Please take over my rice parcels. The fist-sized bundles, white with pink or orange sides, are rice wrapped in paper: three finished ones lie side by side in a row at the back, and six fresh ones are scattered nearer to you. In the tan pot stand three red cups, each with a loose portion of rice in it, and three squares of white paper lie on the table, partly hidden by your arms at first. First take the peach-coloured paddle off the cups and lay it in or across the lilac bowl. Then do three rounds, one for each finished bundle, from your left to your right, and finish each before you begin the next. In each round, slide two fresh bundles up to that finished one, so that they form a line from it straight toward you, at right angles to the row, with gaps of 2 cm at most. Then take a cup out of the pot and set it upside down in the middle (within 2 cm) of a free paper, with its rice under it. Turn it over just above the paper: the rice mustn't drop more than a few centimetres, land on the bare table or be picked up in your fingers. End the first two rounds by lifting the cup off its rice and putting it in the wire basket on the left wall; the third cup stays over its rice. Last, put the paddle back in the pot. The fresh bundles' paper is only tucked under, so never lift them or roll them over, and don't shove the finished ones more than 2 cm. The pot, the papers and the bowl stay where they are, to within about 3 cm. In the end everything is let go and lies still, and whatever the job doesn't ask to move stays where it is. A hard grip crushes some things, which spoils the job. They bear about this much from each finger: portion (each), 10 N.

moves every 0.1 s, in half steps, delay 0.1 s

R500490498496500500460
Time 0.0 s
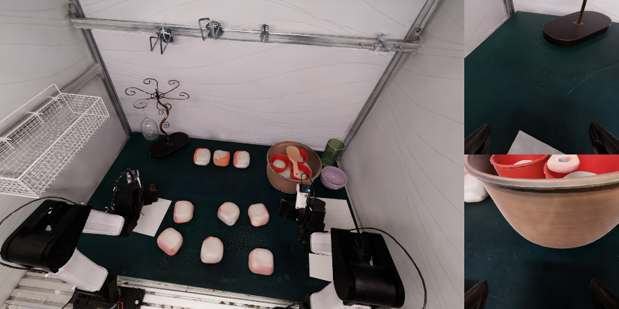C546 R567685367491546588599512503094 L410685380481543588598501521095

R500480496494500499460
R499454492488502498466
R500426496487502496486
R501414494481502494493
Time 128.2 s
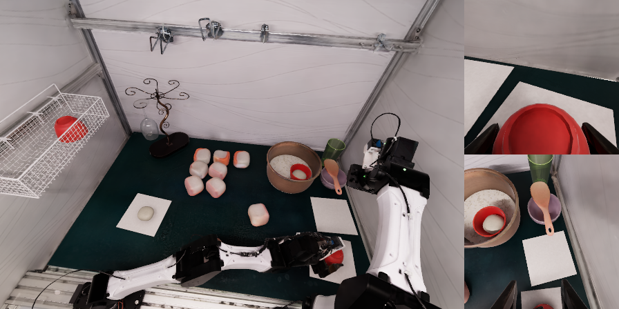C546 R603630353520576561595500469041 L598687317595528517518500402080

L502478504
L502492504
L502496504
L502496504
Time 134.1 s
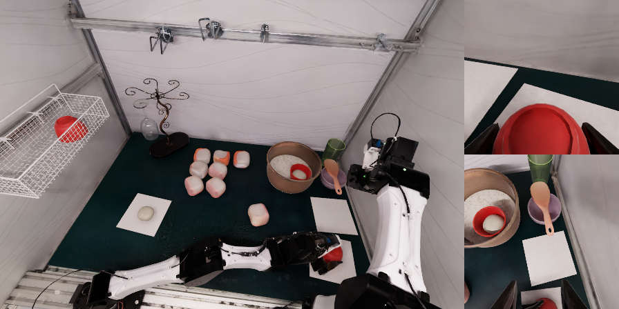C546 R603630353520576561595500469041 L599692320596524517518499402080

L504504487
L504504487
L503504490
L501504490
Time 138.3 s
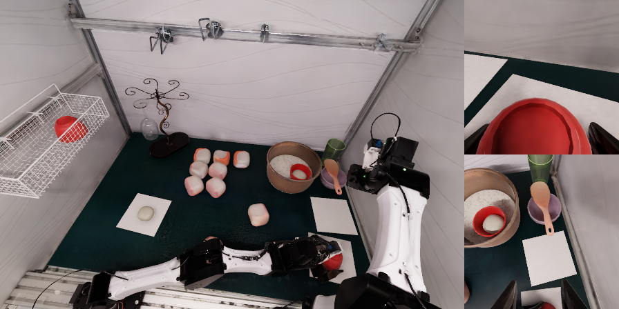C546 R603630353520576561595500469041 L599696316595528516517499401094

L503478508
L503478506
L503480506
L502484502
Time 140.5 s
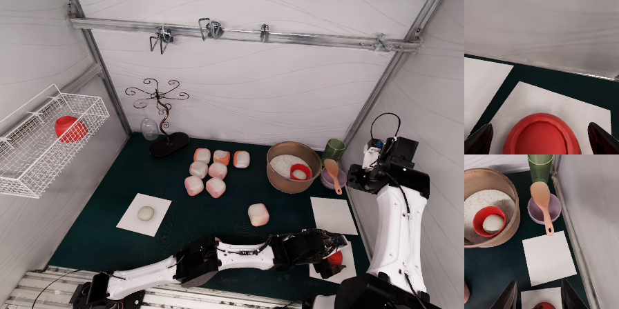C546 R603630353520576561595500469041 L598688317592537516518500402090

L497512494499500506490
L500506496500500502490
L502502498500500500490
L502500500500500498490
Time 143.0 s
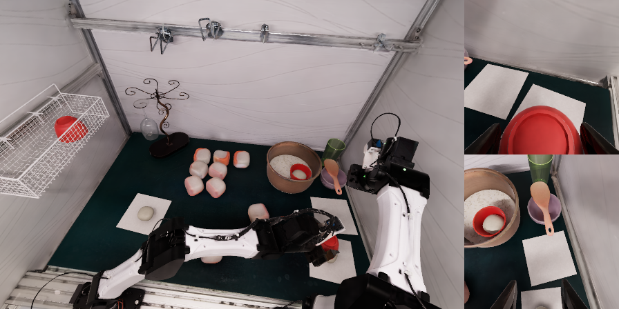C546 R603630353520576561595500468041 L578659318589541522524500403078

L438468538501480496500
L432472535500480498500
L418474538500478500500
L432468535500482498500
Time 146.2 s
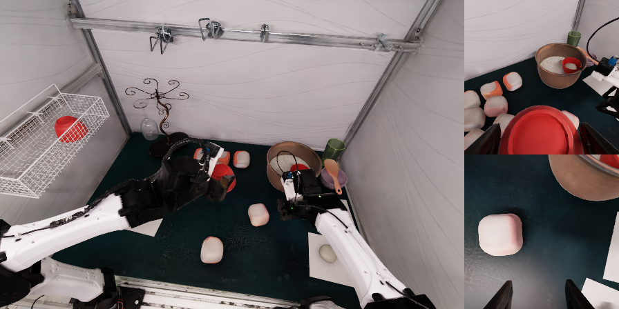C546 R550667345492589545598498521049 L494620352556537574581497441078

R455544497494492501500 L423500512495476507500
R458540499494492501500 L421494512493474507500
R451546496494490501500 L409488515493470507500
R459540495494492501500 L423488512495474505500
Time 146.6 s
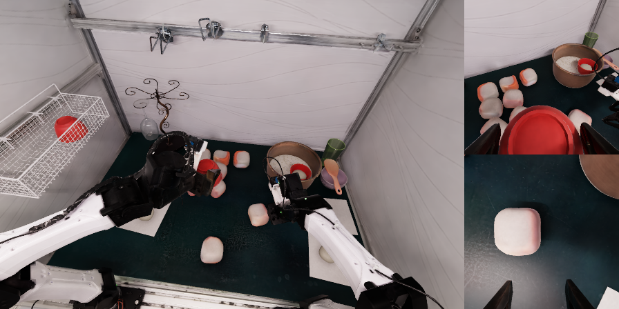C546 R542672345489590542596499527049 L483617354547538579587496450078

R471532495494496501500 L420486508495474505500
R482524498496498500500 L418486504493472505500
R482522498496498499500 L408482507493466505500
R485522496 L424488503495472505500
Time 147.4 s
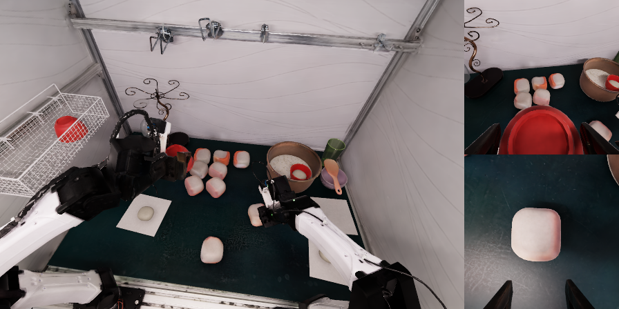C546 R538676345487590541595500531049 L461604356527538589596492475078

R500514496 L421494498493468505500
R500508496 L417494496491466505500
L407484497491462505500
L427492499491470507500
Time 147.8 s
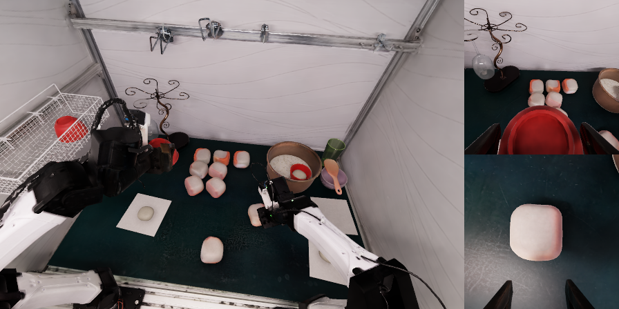C546 R537677344488591539595500530049 L450597356515537592599489489078

L427500499489470507500
L426504501487468510500
L414496503487464508500
L434504502487472508500
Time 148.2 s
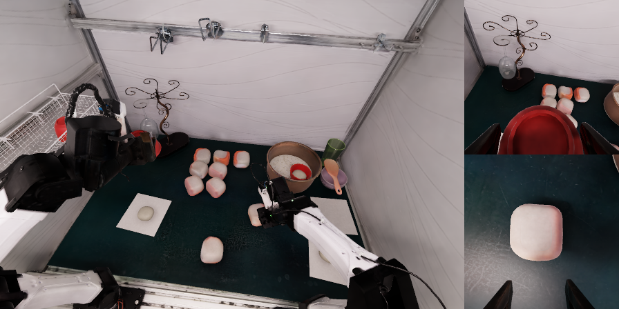C546 R537677344488591539595500530049 L439591356502537593599486503078

L434504500487470508500
L432504500485470508500
L418494502485464508500
L436504500485472508500
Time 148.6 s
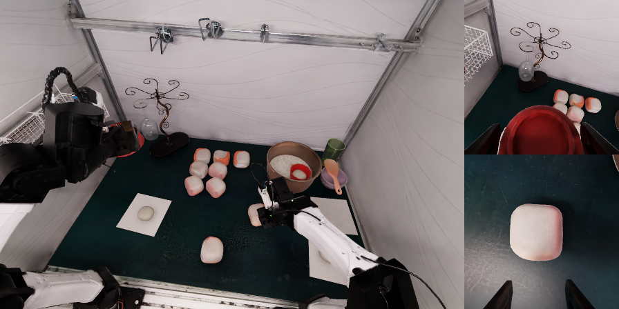C546 R537677344488591539595500530049 L428585356490538592597483518078

L435506496485472508500
L431506498483472508500
L419494500483466508500
L442504501483474508500
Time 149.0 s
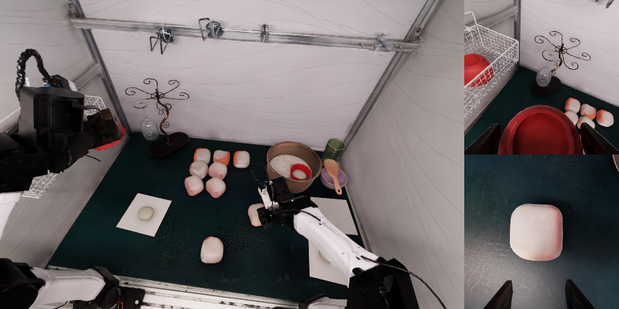C546 R537677344488591539595500530049 L417579355476539589593482532078

L442512501483476506500
L432518502480474504500
L416510504484468502500
L446514505484480502500
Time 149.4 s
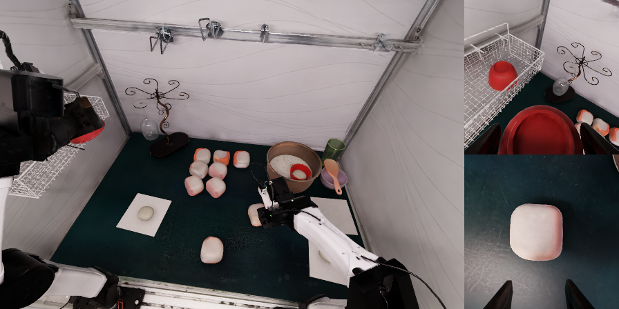C546 R537677344488591539595500530049 L405575355463539584586480547078

L449526508486482502500
L439532514486480500500
L420530518490474497500
L416520522495474495500
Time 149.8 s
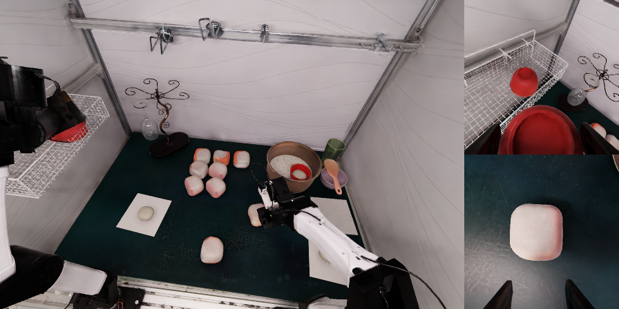C546 R537677344488591539595500530049 L393575354451541577578479560078

L421518530499476494500
L422520534499476492500
L420522538499476492500
L416520539499476492500
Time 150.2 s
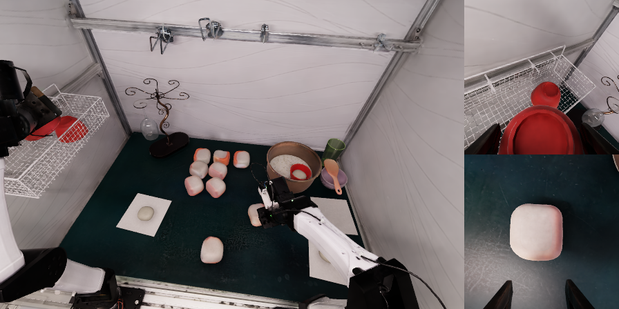C546 R537677344488591539595500530049 L379575355440541569565475571078

L428516535501480492500
L439520532501482490500
L449528528496486486500
L465556528486490482500
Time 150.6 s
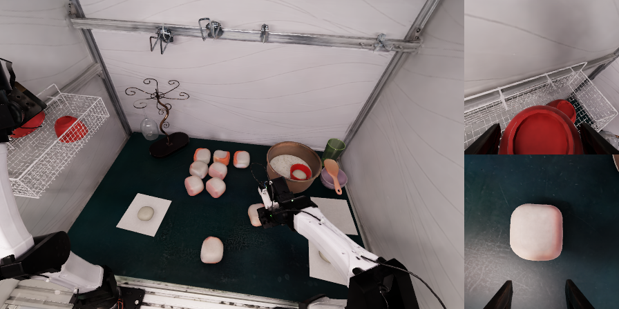C546 R537677344488591539595500530049 L368575357434541563555470578078

L477586527475494475500
L491616523464500470500
L492620519464500470500
L496604515469500476500
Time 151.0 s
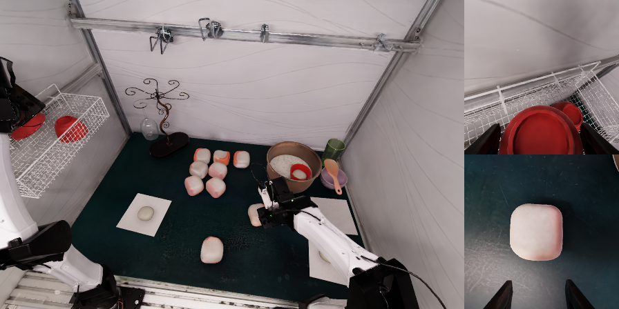C546 R537677344488591539595500530049 L365584360437552557550471582078

L494592513475502481500
L491580509480500486500
L491572505485500490500
L492548503493500495500
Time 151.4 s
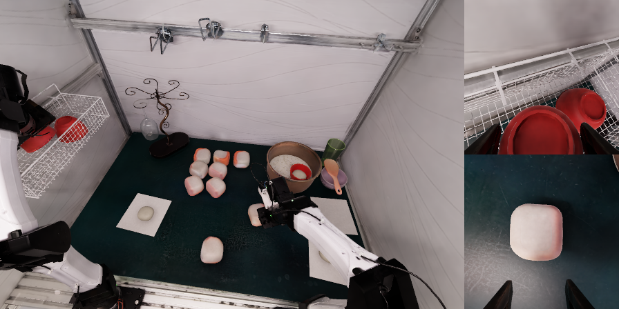C546 R537677344488591539595500530049 L364597362442564550548477585078

L494530501
L494518501
L494518503
L492526503
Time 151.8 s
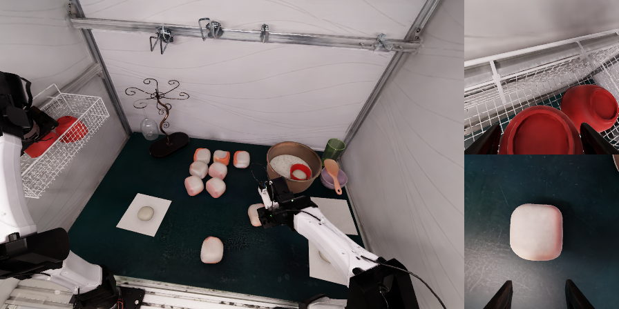C546 R537677344488591539595500530049 L363599362442563551548476584078

L492532503
L492532501
L492528501
L494522501
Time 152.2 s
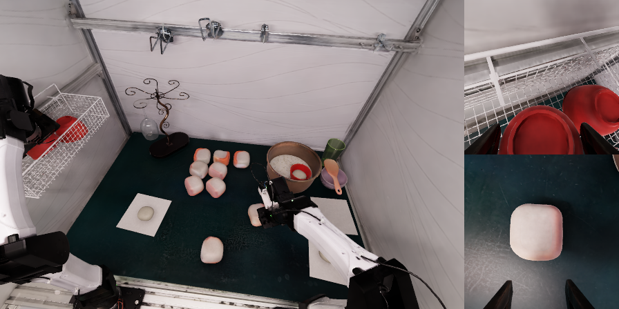C546 R537677344488591539595500530049 L363602362442563551548476584078

L496516500
L496514500
L498516498494502499500
L498516498494502499500
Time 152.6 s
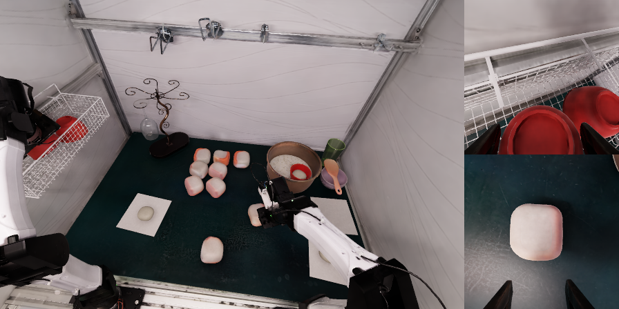C546 R537677344488591539595500530049 L362602362442563552548475584078

L498516496494502499500
L498516498494502499514
L500512498496500499512
L500506500498500500508
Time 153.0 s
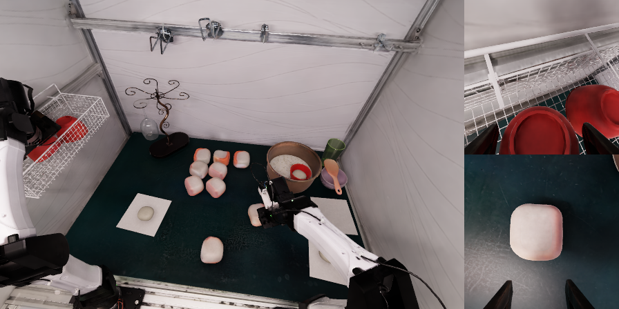C546 R537677344488591539595500530049 L362604362442564551548477584090

hold
hold
hold
hold
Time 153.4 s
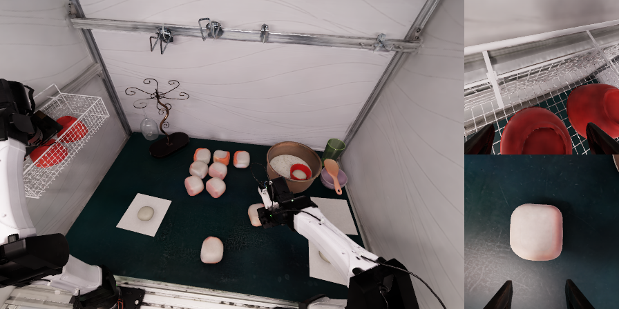C546 R537677344488591539595500530049 L362604362443564550548477584090

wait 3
R498514500 L505488495
R498526500 L511478493502500502500
R496552500 L522452485505500505500
R493568505 L534434480505498507500
R491564509 L532438480505498505500
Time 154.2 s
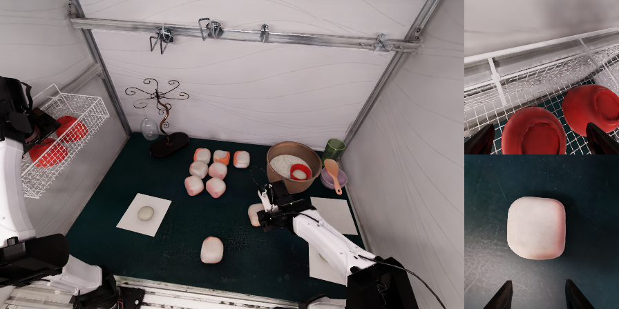C546 R538684342488592538595500531049 L365597361441560555550474582090

R488558520 L538454481500502504500
R486546530506504503500 L546476484492506503500
R488530530506504503500 L539496493490506501500
R485518540506504503500 L550508496488514503500
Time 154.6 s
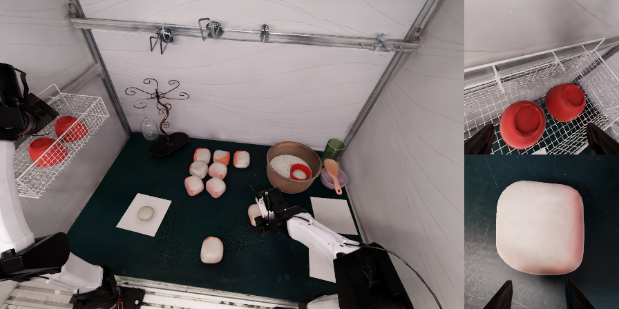C546 R536693343488592537595500531049 L373586359442554561556471578090

R483506555506506503500 L560520499488524503500
R484502550506504501500 L556516497490522503500
R477494571508506503500 L560504495495528507500
R471488588510506503500 L566500498497532508500
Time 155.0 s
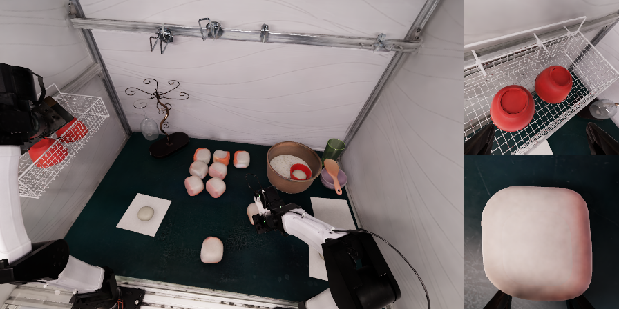C546 R535695348488592536595500530050 L381587358448555565565475572090

R470488586510506503500 L563504504495530507500
R469490590510508503500 L566502510497532506500
R469492589508510503500 L568502512497534506500
R471492588508510503500 L566504512497534506500
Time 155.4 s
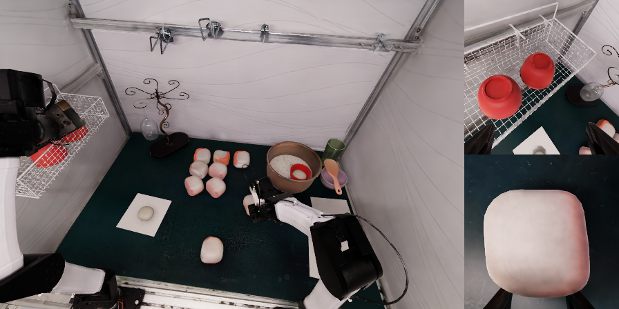C546 R531694360489591539596500528050 L392588358458554572577479560090

R471496590506510501500 L572502509499536506500
R471496588506510501500 L576500509499536506500
R472498582504510501500 L572502509499534506500
R474500580504510500500 L573516503497534506500
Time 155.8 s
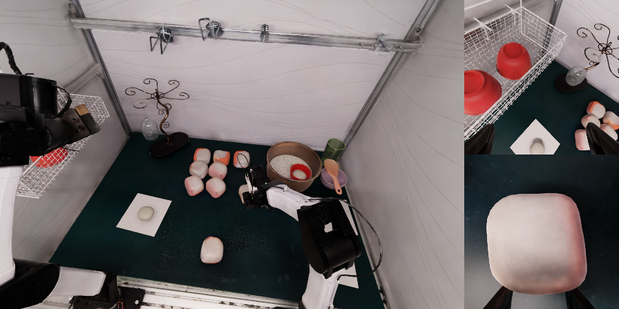C546 R526693373489590543597501524050 L403588358470553579587482545090

R476502580502512500500 L576530495495534507500
R477504577502512500500 L575534491493532505500
R479506573502512500500 L567538484494526503500
R482508565500512500500 L558548479492518503500
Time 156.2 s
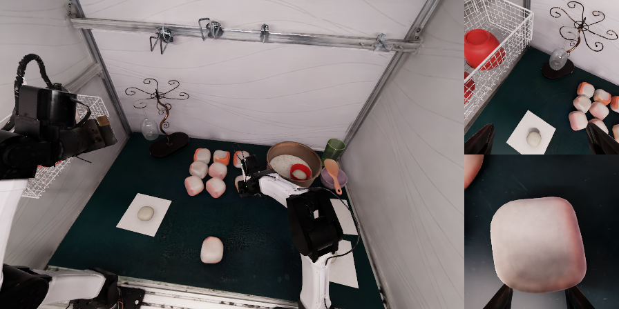C546 R522692385490589545598501520050 L415593356483556581595486529090

R482508567500512498500 L555560473488516503500
R488510548500510498500 L536540481494508503500
R491512539500510498500 L530542482494504501495
R492514533498508498500 L534548478492504501495
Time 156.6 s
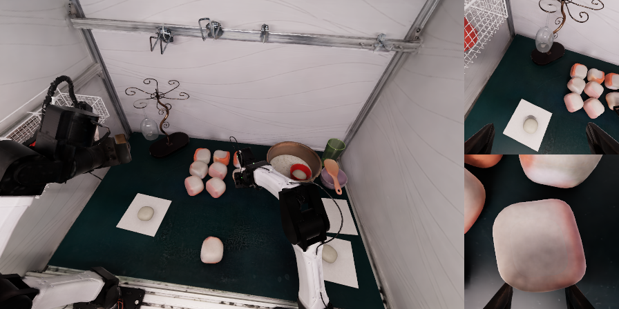C546 R519691393491588546599501517050 L423602351490560579598490520088

R491514543500510498500 L545560472490508501490
R492514535500508498500 L532544480492504501490
R497516525500506498500 L530546478492502503490
R498516516498506498500 L533550476492502503490
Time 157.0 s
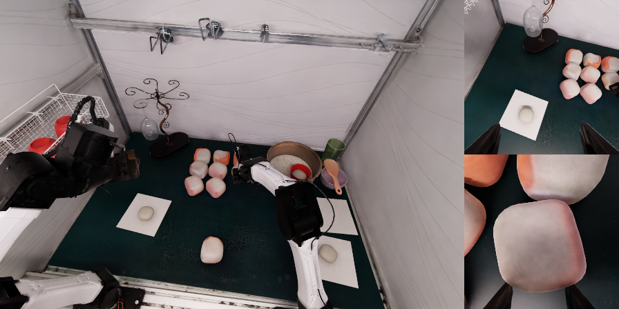C546 R518691398492588547599501514050 L430610347495564577599492513075

R498516518498506498500 L542564467488506503490
R498516518 L527548476490502503490
R500516514 L525548477490502503490
R499516512 L529554472488504503490
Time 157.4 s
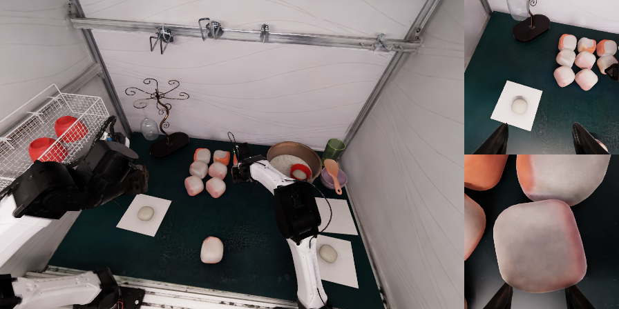C546 R517691399493588546599501513050 L437618342499568574600493507059

R499516512 L540566465487508506491
R499516512 L529550474491504505495
R501516512 L527550474491502505500
R501514510 L531552474491502505500
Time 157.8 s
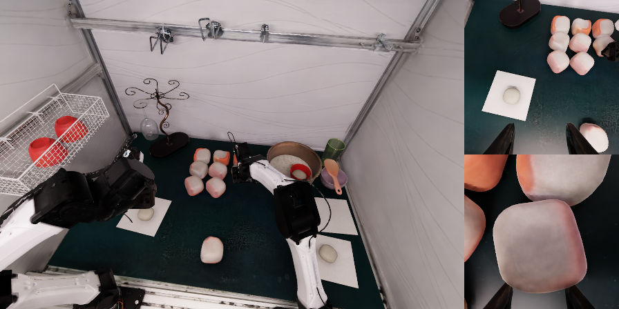C546 R517692400493588546599501513050 L443627337503572569600495500051

R503512506 L540564467489506505500
R500510504 L529550476491504505500
R500506504 L532552478491504505500
R500500504 L539556475489506505500
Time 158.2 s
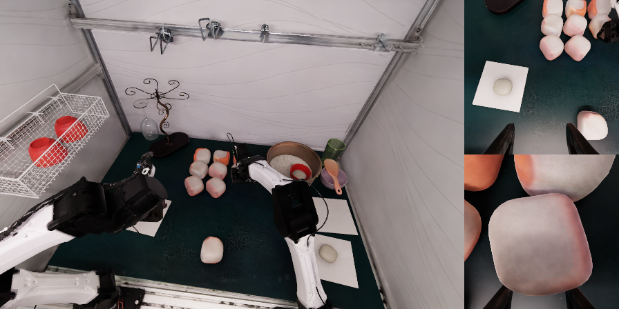C546 R517694400494589545599500512050 L449635332506575565600497495051

R499494504 L550568468487510506500
R499490504 L539556475489506505500
R499490504 L539556473486506504500
R499490504 L542558469486508504500
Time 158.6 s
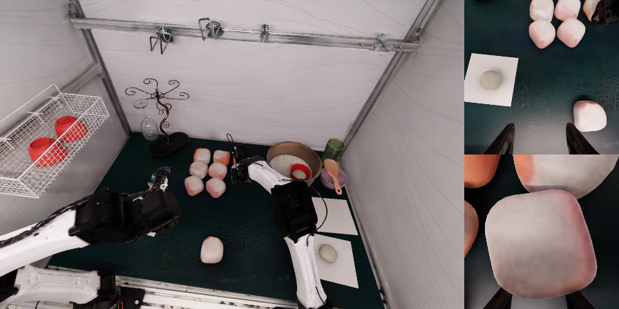C546 R517694400495589545599500512050 L455643328508578562599498489051

R499490504 L552572461483512506500
R499492504 L540560469487508506500
R499492504 L540558469487508506500
R499492504 L542560467486510504500
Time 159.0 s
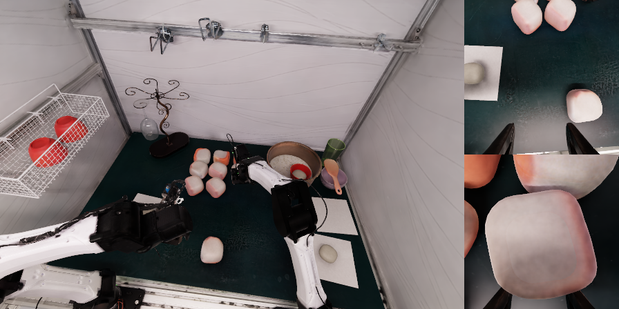C546 R517694400495589545599500512050 L462652324511582557598499482051

R499492504 L549572460483512506500
R498492502 L538560467485508506500
R498492502 L540558467485508506500
R498492502 L542560465487510506500
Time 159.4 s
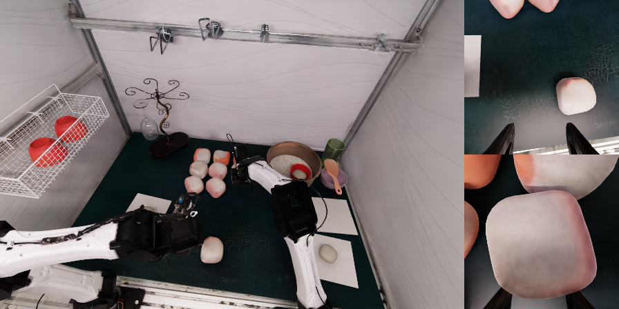C546 R517694400494589545599500512050 L469660319514585551597499476051

R498492502 L545570458485512508500
R498494502 L536562465487510508500
R498494502 L531554470487508506500
R498494502 L525546475489506505500
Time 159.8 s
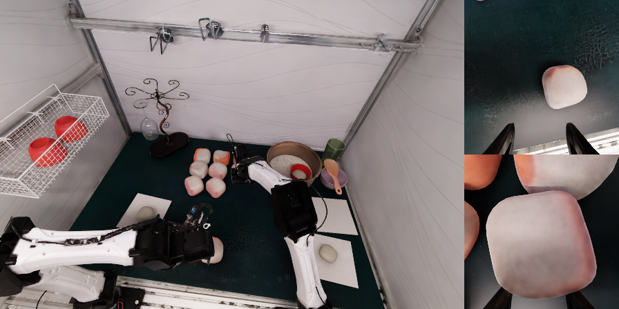C546 R517694400494589546599500512050 L477669314517588545595498469051

R500494500 L523546473489506507500
R500496500 L519544473491506509500
L513538476491504509500
L508534481493504509500
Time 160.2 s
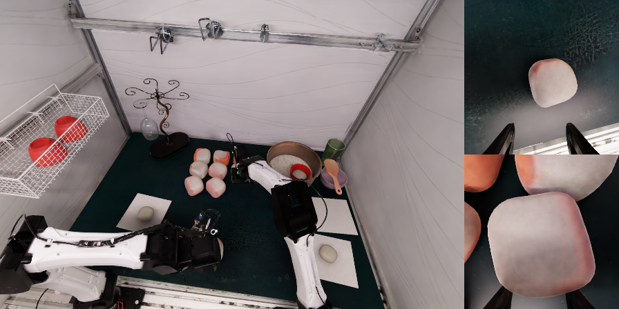C546 R517694401494589546599500512050 L481673312518589542594497466051

L500528486493502509500
L498528486493502509500
L498528484493502511500
L500532484493502511500
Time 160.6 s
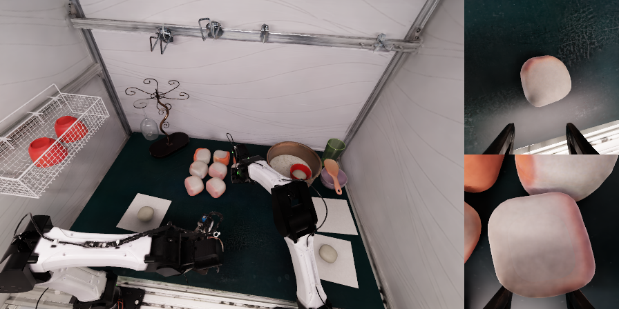C546 R517694401494589546599500512050 L482674311519589540594496465051

L500534482493504511500
L496528486495502511500
L493522489495502511500
L491520491497500510500
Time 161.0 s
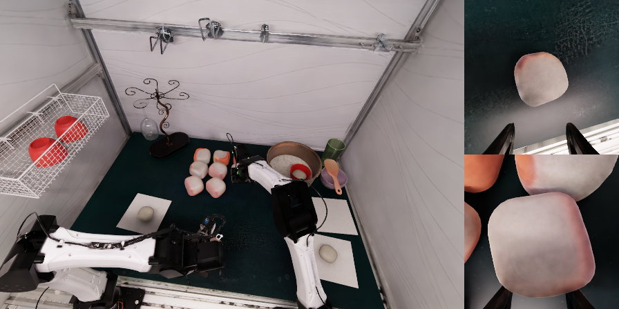C546 R517694401494589546599500512050 L484676310519590539593496464051

L491518491497500510500
L489518491498500512500
L489520491498500512500
L487516494497500510500
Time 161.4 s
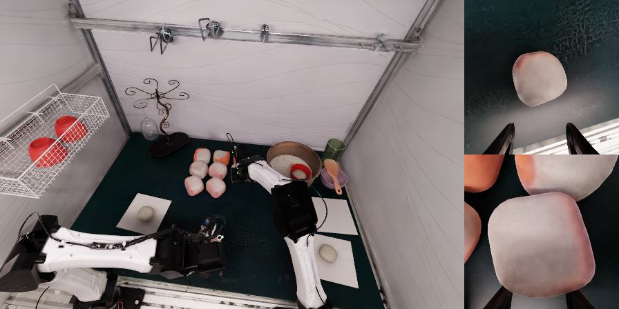C546 R517694401494589546599500512050 L484677309518590539593497463051

L489508495497500506500
L492502497
L494500499
hold
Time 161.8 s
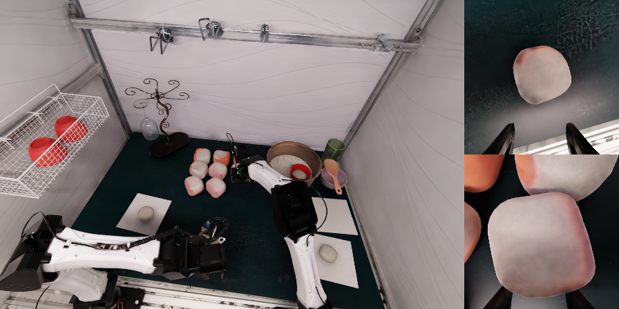C546 R517694401494589546599500512050 L483678309516591538593499463051

hold
hold
hold
hold
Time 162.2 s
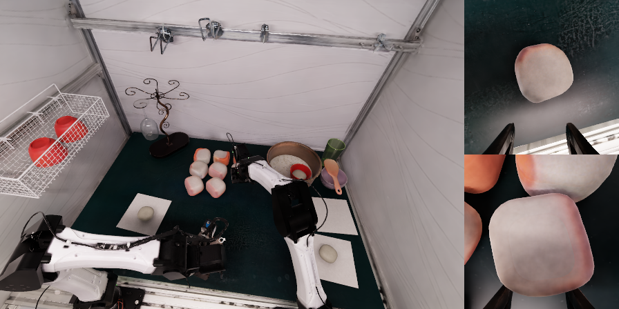C546 R517693401494588546599500512050 L483678308515591537593499463051

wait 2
R500504498
R501494488 L504510500
R502484480 L504522500
R505456471 L506546501500498500500
R506436467 L508566501
R508436465 L512570502
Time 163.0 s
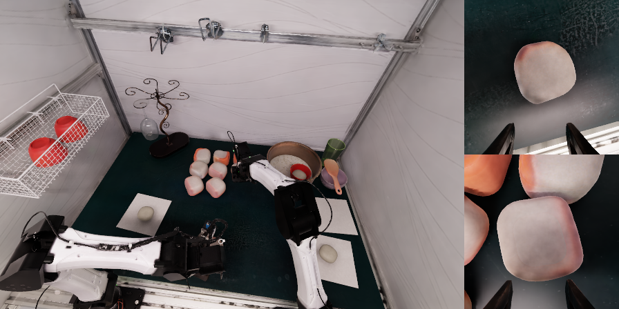C546 R517686399493587549599501512050 L482683308514592537593501464051

R509436463494500497500 L515558506
R510440465489500495500 L521542509501498494500
R508434471489502495500 L521536509501498494500
R507446477489502495500 L517530510
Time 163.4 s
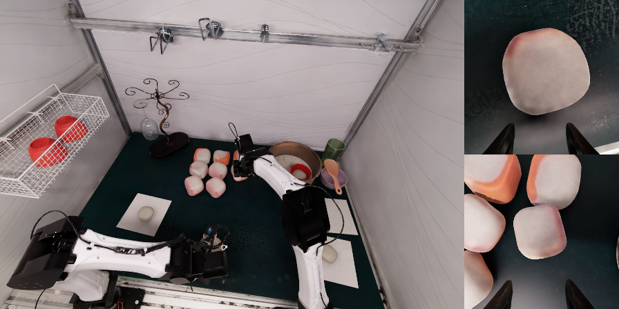C546 R518673397492586550599502512050 L484691308514592537593501464051

R523448475489506493500 L515524522
R541450473487508494500 L519514538502498498500
R545460474487510492500 L517510538
R564474480489514491500 L526504547
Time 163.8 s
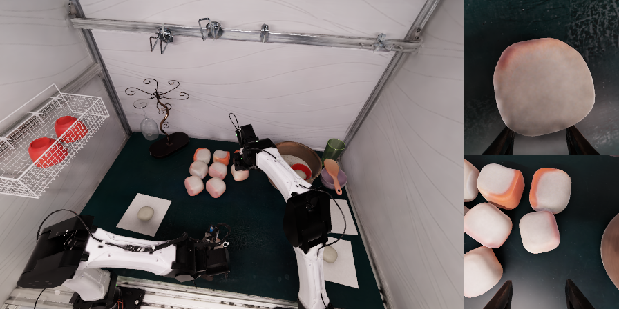C546 R519662395493586550599501512050 L484694312513592537594501466051

R589488487489520491500 L535498556503502496500
R602502491487524490500 L538496566505502495500
R608510497487526490495 L541498570505502495500
R604514497489526489495 L541496570506504497500
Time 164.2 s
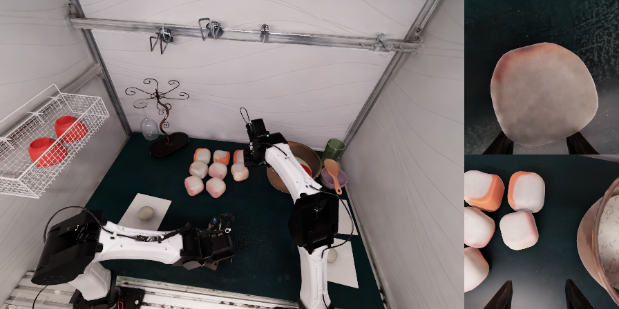C546 R532659395500587549600499502048 L487694321512592538595501468051

R601512500491526489490 L543496571505502495500
R578510496491520491490 L535496556505504495500
R580510496491520491490 L535498556505504495500
R584510498491522491490 L538496560506502497500
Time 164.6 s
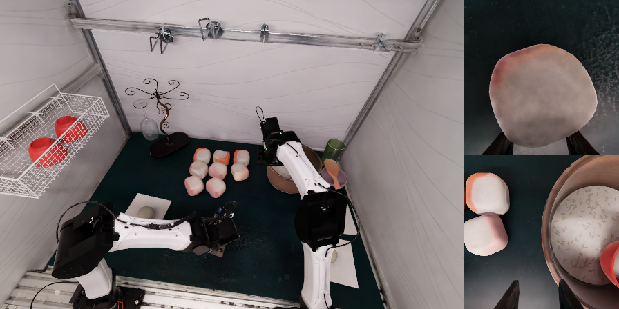C546 R545660396508588547600495492034 L491694329512591538595501468051

R597510500491524491490 L543496571506500497500
R583514500491522493494 L536498560505502495500
R583522500489522491500 L532498565506502497500
R581528500487520492500 L535498574506502497500
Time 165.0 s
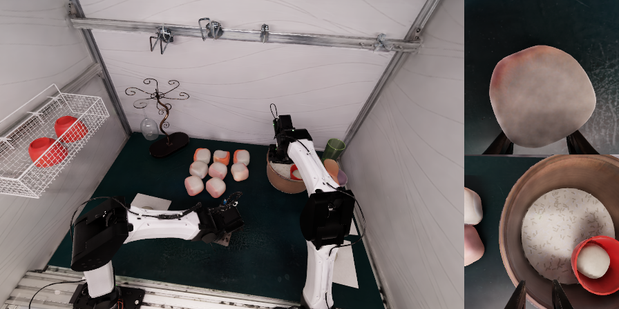C546 R557657397515587547598493482025 L495694338513591540595500469051

R575532501487520494500 L538498576506500497500
R568542500485518494500 L536500582
R552554496481514494500 L536500582504500500500
R536556496481510494500 L535500574504500500500
